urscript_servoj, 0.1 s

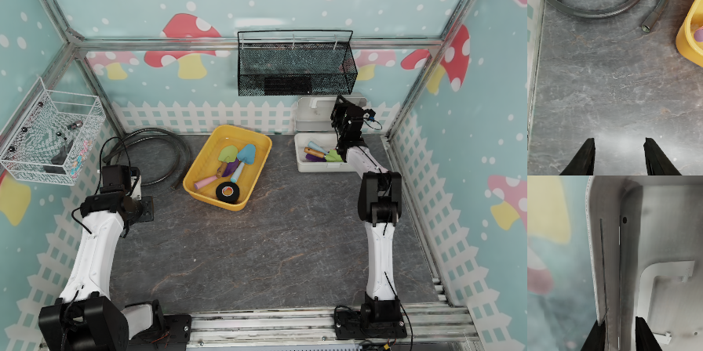R joints 2 146 119 25 1 90, 727 -296 211, 100 -1 -2, -2 0 -100, 27. L joints 9 71 61 -54 -1 2, 288 353 170, 42 8 -91, 14 -99 -2, 43. Camera -118 27 940, 57 -4 -82, -2 -100 3
servoj([0.0280, 2.5428, 2.0789, 0.4444, 0.0157, 1.5782]) # right
rq_move(182) # right
servoj([0.1506, 1.2473, 1.0678, -0.9414, -0.0100, 0.0392]) # left
rq_move(137) # left

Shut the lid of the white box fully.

servoj([0.0307, 2.3892, 1.7911, 0.6060, 0.0259, 1.5874]) # right
rq_move(184) # right
rq_move(135) # left
